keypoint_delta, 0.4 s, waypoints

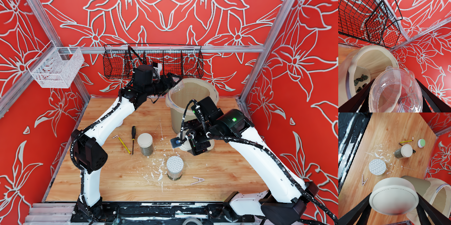R 66 565 332, -45 86 25, -32 -42 85, 78. L 25 492 603, 77 25 58, 49 -82 -30, 79. Camera 865, 0 76 65, 100 1 0

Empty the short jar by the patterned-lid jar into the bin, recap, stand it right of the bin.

R500500500494492516506508483 L449497464493533497543516409
